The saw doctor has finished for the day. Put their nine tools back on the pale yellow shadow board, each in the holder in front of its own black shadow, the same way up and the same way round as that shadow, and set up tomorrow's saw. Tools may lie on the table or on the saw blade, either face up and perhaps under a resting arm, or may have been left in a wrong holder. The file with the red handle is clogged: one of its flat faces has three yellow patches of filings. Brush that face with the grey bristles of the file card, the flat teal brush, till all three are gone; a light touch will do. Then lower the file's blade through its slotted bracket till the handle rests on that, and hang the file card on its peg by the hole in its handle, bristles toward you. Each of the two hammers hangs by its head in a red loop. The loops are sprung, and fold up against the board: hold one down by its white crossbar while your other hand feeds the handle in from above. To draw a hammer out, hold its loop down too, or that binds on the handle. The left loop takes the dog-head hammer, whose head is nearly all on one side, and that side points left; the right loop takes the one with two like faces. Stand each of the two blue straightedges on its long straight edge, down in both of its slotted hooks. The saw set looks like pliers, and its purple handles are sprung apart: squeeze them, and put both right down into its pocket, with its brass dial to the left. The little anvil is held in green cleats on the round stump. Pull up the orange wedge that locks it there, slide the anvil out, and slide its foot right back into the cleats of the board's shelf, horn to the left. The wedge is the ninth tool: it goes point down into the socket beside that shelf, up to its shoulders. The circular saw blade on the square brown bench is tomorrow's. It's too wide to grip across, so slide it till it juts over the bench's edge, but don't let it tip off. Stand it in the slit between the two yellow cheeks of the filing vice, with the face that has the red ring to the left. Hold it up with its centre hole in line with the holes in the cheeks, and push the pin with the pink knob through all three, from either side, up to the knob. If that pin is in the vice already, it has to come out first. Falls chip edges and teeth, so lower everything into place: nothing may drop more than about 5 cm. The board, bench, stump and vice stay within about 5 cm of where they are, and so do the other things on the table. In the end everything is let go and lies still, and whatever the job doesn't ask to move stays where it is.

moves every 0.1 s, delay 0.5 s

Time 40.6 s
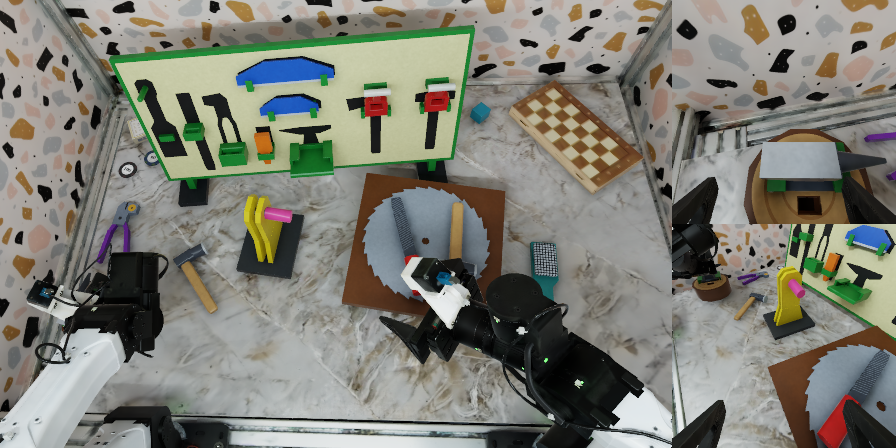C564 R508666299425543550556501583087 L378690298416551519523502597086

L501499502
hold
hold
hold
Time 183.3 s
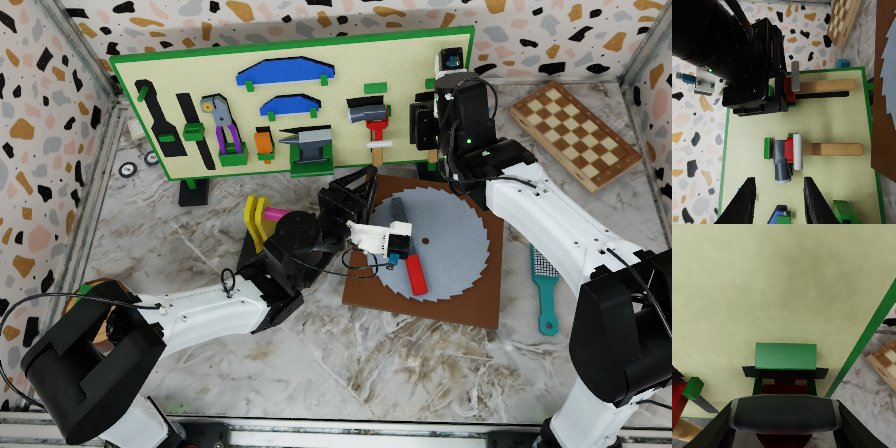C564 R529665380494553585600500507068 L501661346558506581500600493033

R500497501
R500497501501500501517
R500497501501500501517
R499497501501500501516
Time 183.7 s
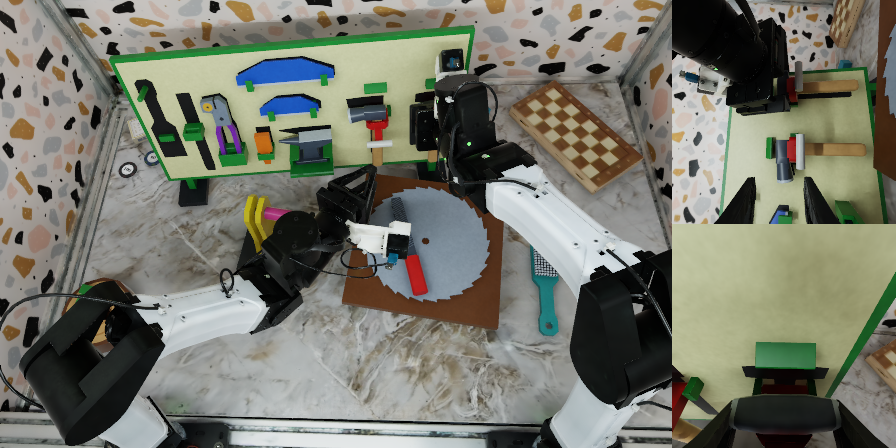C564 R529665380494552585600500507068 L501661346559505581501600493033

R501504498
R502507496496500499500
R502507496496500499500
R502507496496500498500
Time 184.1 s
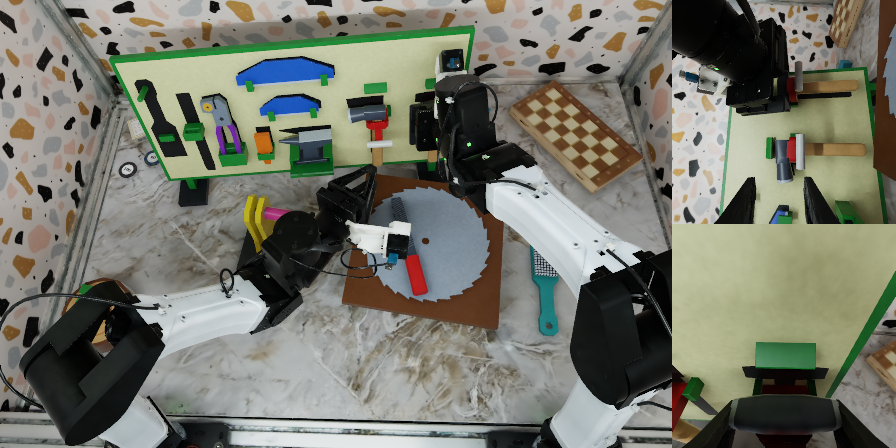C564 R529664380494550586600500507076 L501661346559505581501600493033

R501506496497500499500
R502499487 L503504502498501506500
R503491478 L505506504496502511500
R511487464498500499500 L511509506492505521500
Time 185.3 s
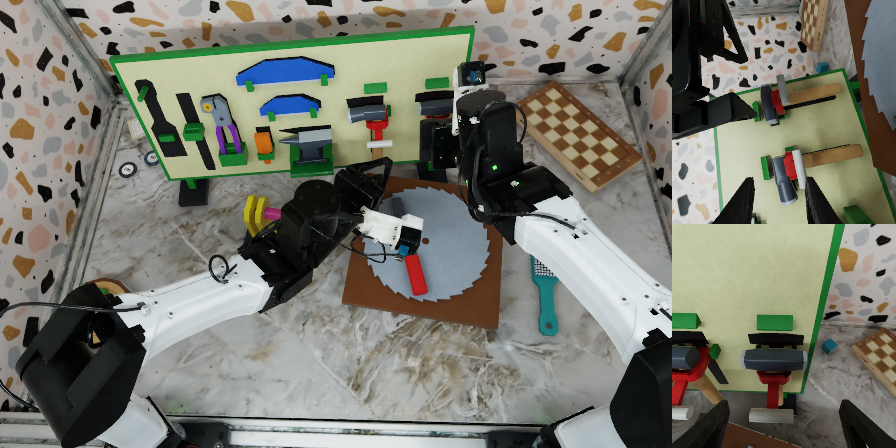C564 R536657362494552585600500507079 L507659349559530575472595485039

R541543445484502497495 L498555442475511558500
R537549445484502498493 L493549435477511556500
R533552446484502499495 L487545432478510554500
R529558447483501500493 L477541439481508547500
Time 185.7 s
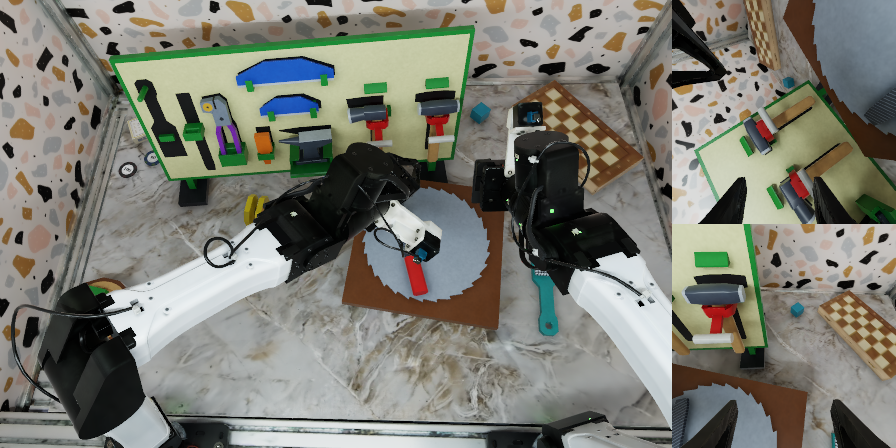C564 R552662346501560580600499500068 L515660343553557563440578480048

R526560449484501502495 L473534448484505541500
R519562456484501503500 L468526466489502531500
R513563462486501503500 L471518481493500522500
R506553474488499503500 L473515490495499517500
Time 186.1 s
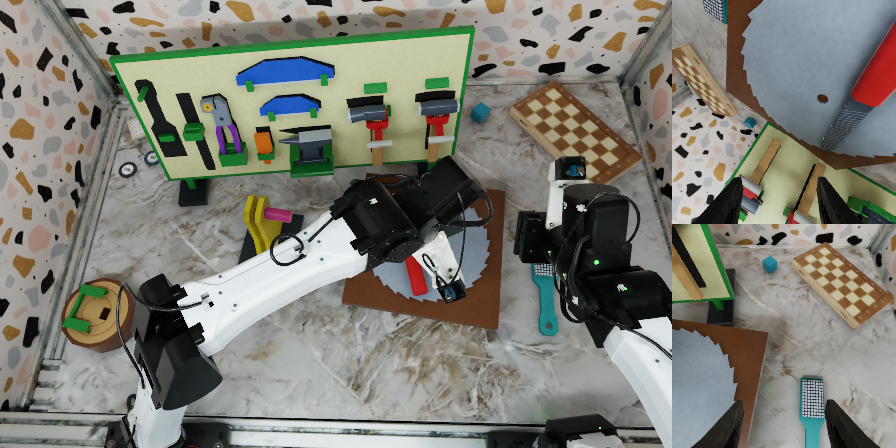C564 R566673328506569572600497494059 L524669328528584546411541479052

R504543483492499503500 L481513494497500512500
R502522496497499502500 L486511497497500510500
R500511501 L488512497498500509500
R499505503 L490511498498500508500
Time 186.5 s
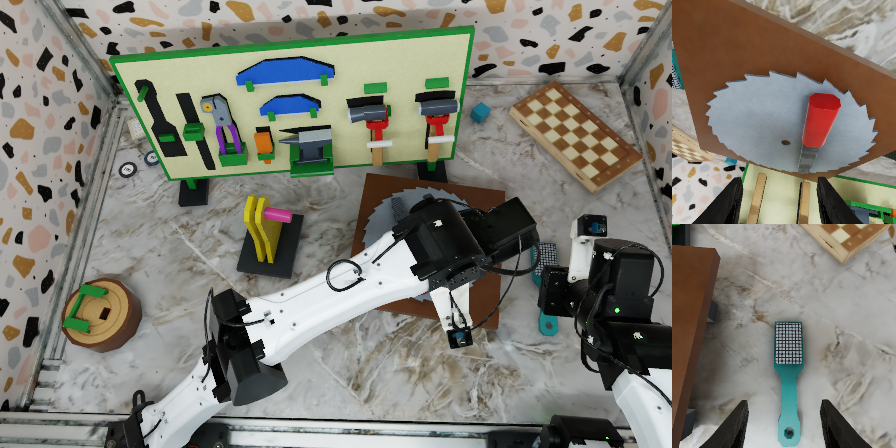C564 R575693309508581559599499488054 L523675314504594535402510483052

R499505502 L494509498498500506500
R499506500 L496507499499500504500
R499506499 L499502500
R499506499
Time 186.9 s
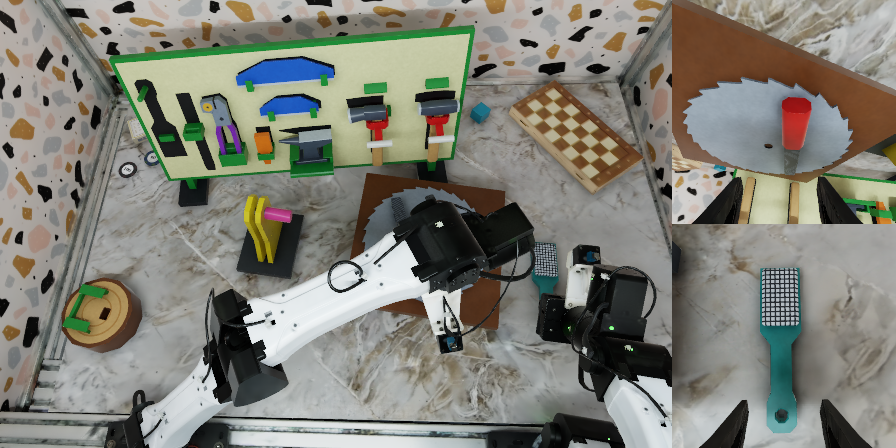C564 R576702304507585553599500487054 L520675313499594534402506482052

R500504499 L500498500
L501498500
L501498500
L501498500
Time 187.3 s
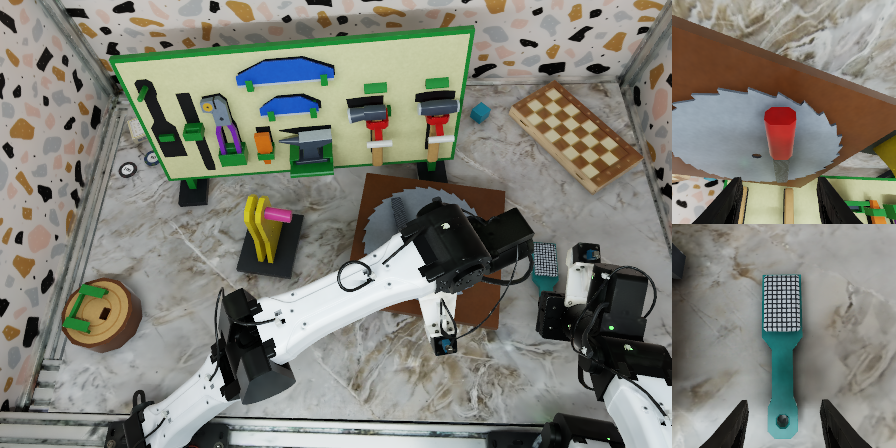C564 R576703305506584554599501488054 L518679313493594533402499482052

L501498500
L501498500
L501498500
L501498500
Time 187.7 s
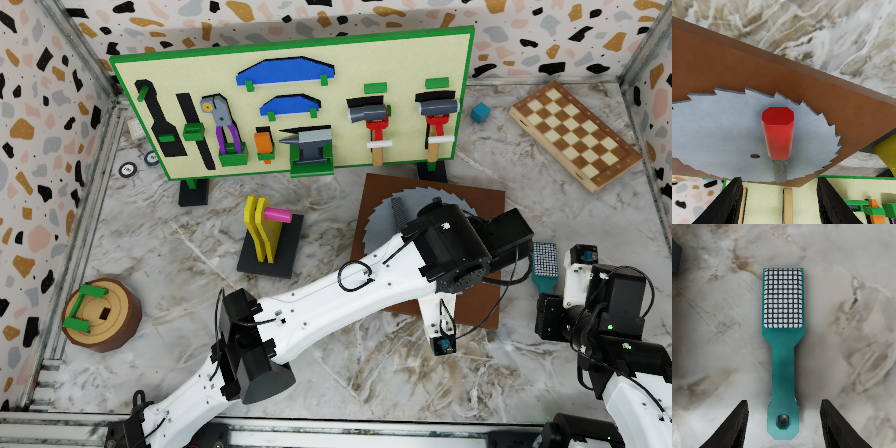C564 R576704305506585553599501488054 L518679313493594533402499482052

L501498500
L501498500
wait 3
R500505503 L500506502
R500510506 L499513505500501499500
R500513510 L498517507
R500513513 L501512509501502497500
R501510515503500500500 L504505510502502496500
R502507517505500499500 L503501510502502496500
R501504516505500499500 L501500509501501496500
R500504514504500499500 L500500508501501497500
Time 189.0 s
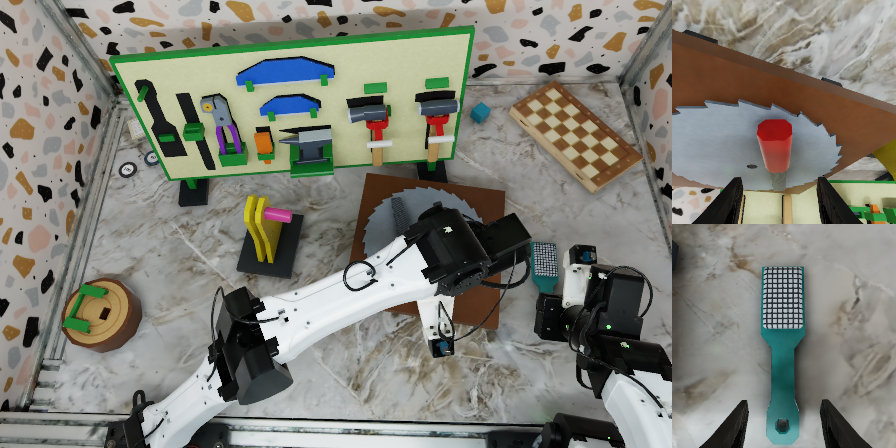C564 R576707305505586551599501488054 L517684312490594531402495482052

R501502512504500500500 L499500508
R500502510504500500500 L499500507
R500502509503500500500 L499501507
R499502508 L499501507
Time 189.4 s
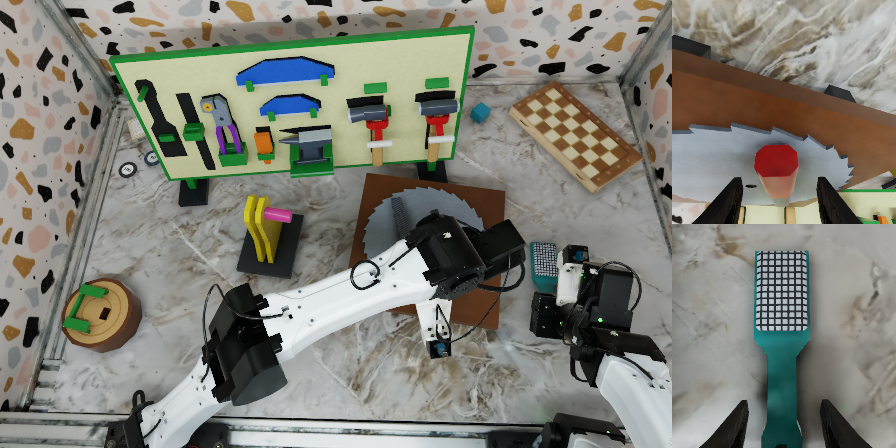C564 R577712307505587550599501488054 L518688314492594532401497484052

R499500507 L499498506
R499500504 L498497504
R499500502 L498496504
L497496503
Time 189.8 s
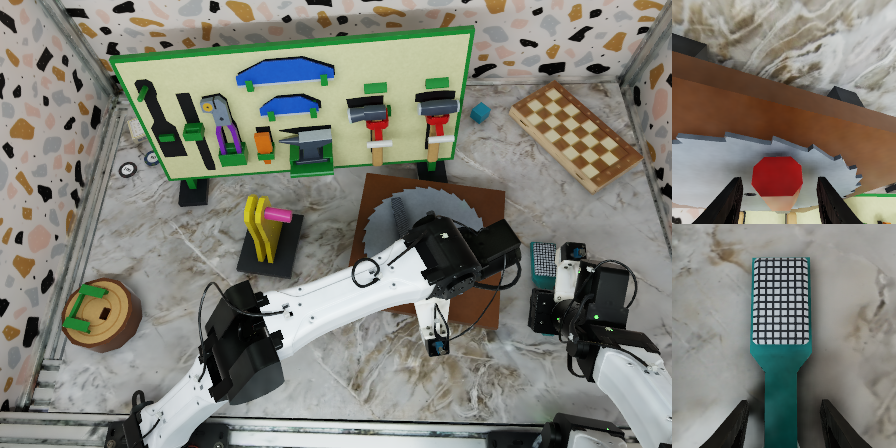C564 R577714310505586551599501488054 L518690315493594533401498484052

L497496503
L497496503
L497496503
L498497501
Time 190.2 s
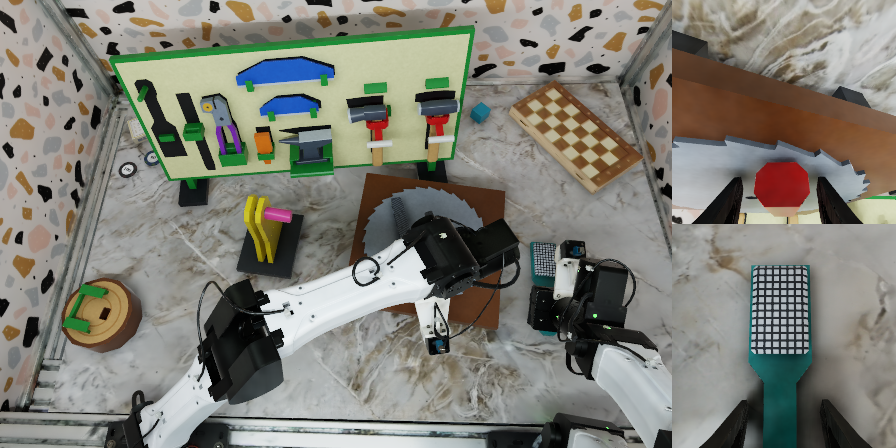C564 R577714311506585553599501488054 L518691316494594533401499484052

L500498500
hold
hold
hold
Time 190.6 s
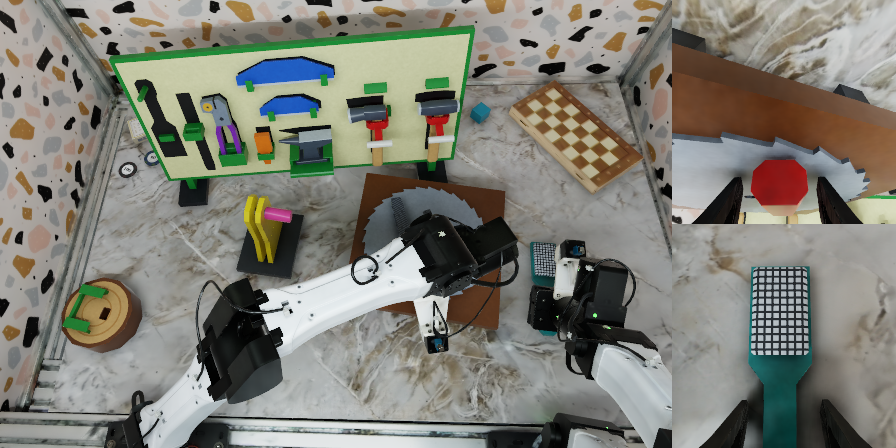C564 R577714311506585553599501488054 L518691316494594533401499484052

hold
R500500500500500500460 L501500499500500500460
R500500500500500500460 L501500499500500500460
R500500500500500500466 L501500499500500500467
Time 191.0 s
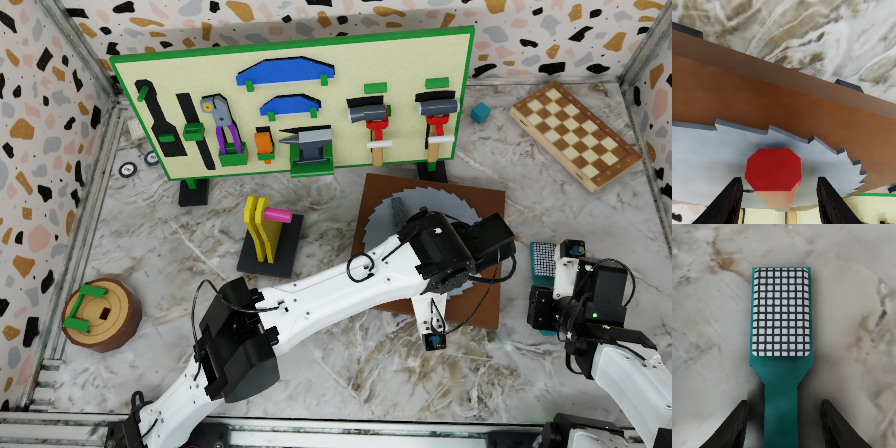C564 R577714312505585553599501488054 L517690317494594534401499484052

R500500499500500500479 L501500500500500500477
R500500499500500500480 L501500500500500500477
R500500499500500500480 L500500500500500500477
R500490499 L500490500
R500480499 L500480500
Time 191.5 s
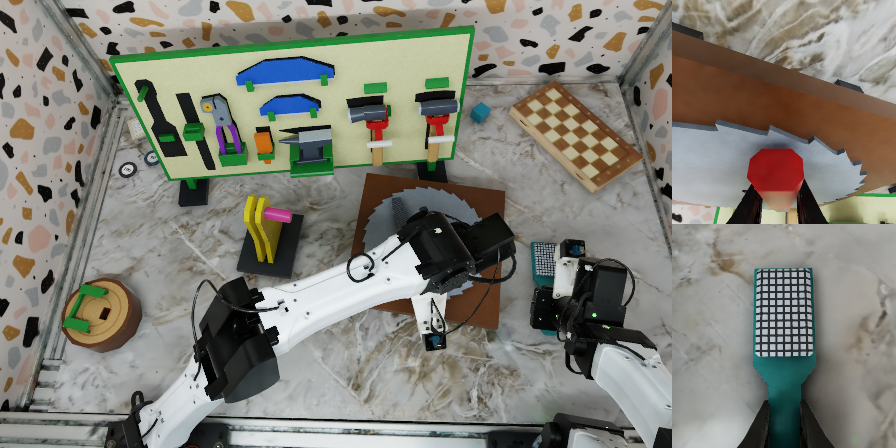C564 R577714312506584553599501488022 L517690317494594533401500484023

R501470500 L499472501
R501464504 L496473500
R501474503 L493491498498500505490
R501487499 L491509497497500508490
R500496497 L491520496496500509490
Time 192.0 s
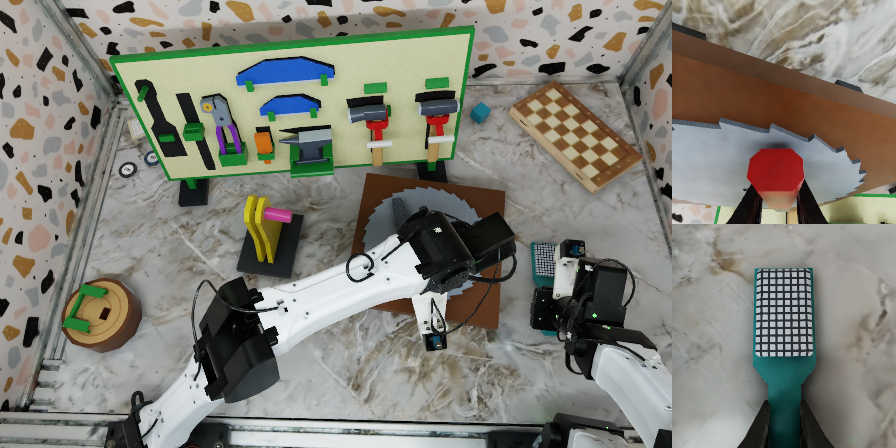C564 R577713311505585553599501488021 L518688317495594533401501484023

R501495500 L494520498497500507490
R501493503 L496517500498500506490
R502492505 L497515500498500505490
R502492505 L498514500498500504490
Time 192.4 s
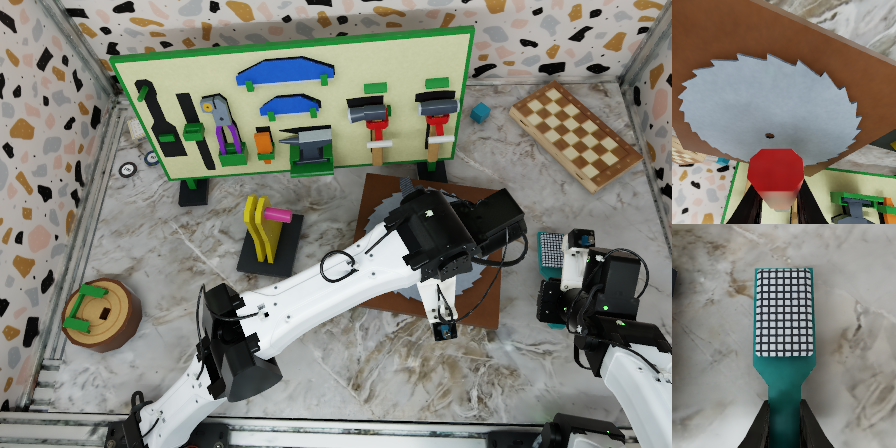C564 R577705312506584554599501488021 L519675317502593536402508484023

R502492505 L498509501499500503490
R501495503 L499503501
R500498502
hold
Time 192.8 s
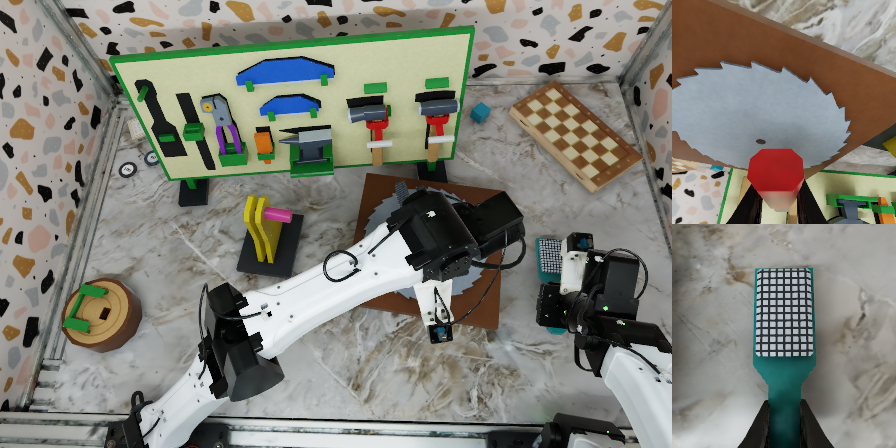C564 R577706310505586551599501488021 L518677317498594534401503484023

hold
hold
hold
hold
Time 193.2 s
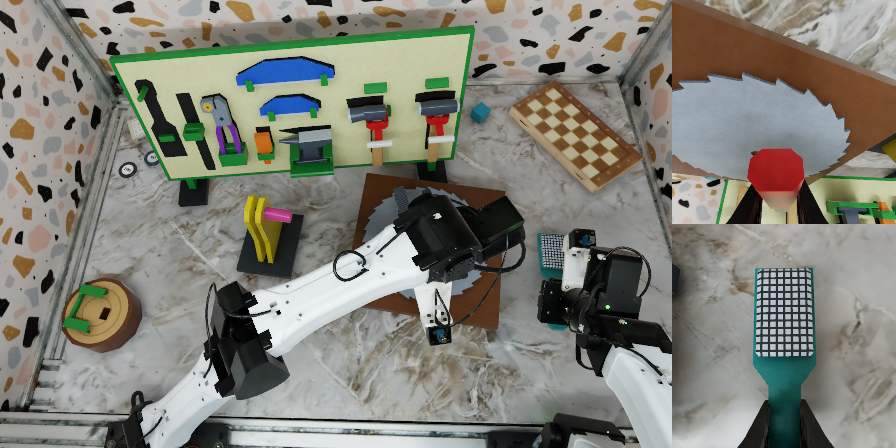C564 R577704312505584553599501488021 L518680317495594533401500484023

hold
L500498501
L500498501
L499493502499495495490
L498488504498490490490
L496478507496480480490
L495468509494472471490
R500494500 L495454510493465462490
R500488500 L498442512493461455490
R500477499 L502439512493458451490
R500470497 L505442511492457450490
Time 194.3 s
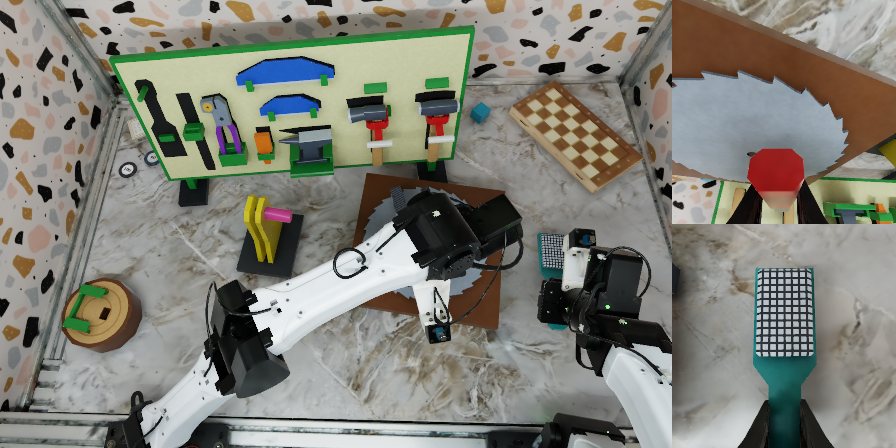C564 R577704312505585553599501488021 L516681318495595530402502478023

R500464495 L508445511491457450490
R499463492497500500490 L510444512491457449490
R485461495500494489490 L510441515492457448490
R471460499505488478490 L508437516493457447490
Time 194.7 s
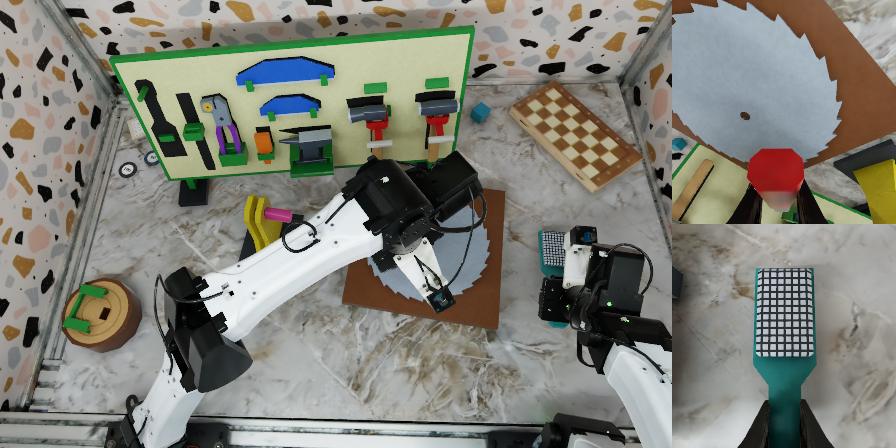C564 R577702313505584554599501488021 L511672323511596526418523448023

R458460504510482466490 L507433518494457446490
R461459510515483458490 L506431519494457445490
R467456516520485453490 L505429520495457445490
R471452522524486451490 L503428521495457445490
